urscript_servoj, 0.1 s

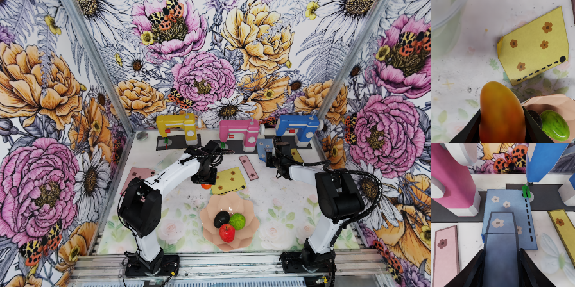R joints 10 105 56 8 9 7, 472 -244 84, 77 -2 -64, -2 -100 1, 49. L joints -35 102 83 -60 -1 -27, 306 96 124, 16 -9 -98, -15 -99 7, 50. Camera -136 68 912, 64 -2 -76, -2 -100 0
servoj([0.1666, 1.8255, 0.9715, 0.1344, 0.1652, 0.1174]) # right
rq_move(123) # right
servoj([-0.6024, 1.7758, 1.4453, -1.0445, -0.0241, -0.4676]) # left
rq_move(119) # left

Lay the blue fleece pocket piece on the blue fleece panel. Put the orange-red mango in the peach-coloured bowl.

servoj([0.0647, 1.8289, 0.9499, 0.1859, 0.0754, 0.0510]) # right
rq_move(139) # right
servoj([-0.7096, 1.7573, 1.4593, -1.0910, -0.0095, -0.5449]) # left
rq_move(133) # left
